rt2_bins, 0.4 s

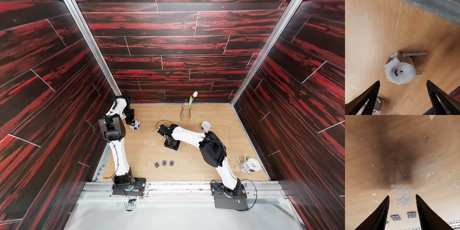R 242 47 28, -1 -1 -100, -29 -96 2, 53. L 437 393 82, 0 -1 -100, 94 34 0, 93. Camera -58 26 795, 63 4 -78, 5 -100 -1

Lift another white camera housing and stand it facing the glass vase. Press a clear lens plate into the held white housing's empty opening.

0 125 129 122 129 129 122 114 128 129 110 128 129 128 0
